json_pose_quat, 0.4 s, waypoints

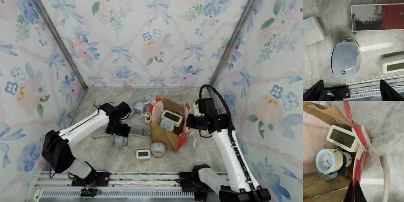R 241 -255 247, 47 17 -87, -10 -96 -25, 3. L 217 148 139, -2 -1 -100, -20 -98 1, 87. Camera -120 -42 884, 63 0 -78, 0 -100 0
{"right": {"position": [0.241, -0.255, 0.247], "rotation": [0.109, -0.963, 0.079, -0.235], "gripper": 0.003}, "left": {"position": [0.217, 0.148, 0.139], "rotation": [0.004, 0.995, -0.101, -0.008], "gripper": 0.087}}

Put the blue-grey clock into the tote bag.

{"right": {"position": [0.241, -0.255, 0.246], "gripper": 0.000}, "left": {"position": [0.217, 0.157, 0.134], "rotation": [-0.003, 0.995, -0.097, -0.002], "gripper": 0.086}}
